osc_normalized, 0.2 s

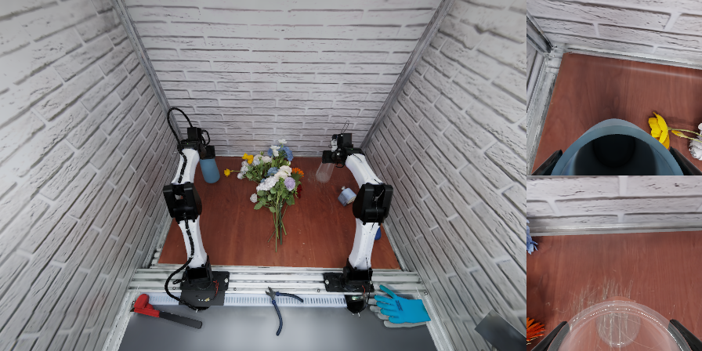R 584 -309 169, 65 0 -76, 0 -100 0, 69. L 573 382 194, 63 9 -77, 14 -99 0, 76. Camera -131 64 894, 63 0 -78, 1 -100 1

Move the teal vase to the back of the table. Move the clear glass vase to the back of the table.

[0.004, -0.001, -0.025, -0.001, -0.003, 0.007, 0.39, 0.003, 0.002, -0.025, -0.005, 0.001, 0.000, 0.23]
